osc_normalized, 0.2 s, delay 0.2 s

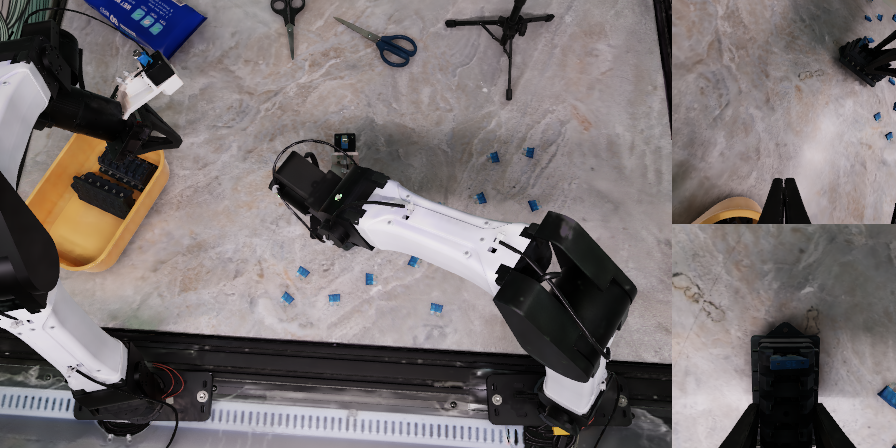R 273 4 44, 35 0 -94, 1 -100 0, 36. L 363 263 120, 7 -64 -76, -83 -46 31, 0. Camera -2 -5 845, 31 3 -95, 1 -100 -3

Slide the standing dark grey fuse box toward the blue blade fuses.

[-0.003, -0.001, 0.000, 0.000, 0.000, 0.000, 0.46, 0.000, 0.000, 0.000, 0.000, 0.000, 0.000, 1.00]
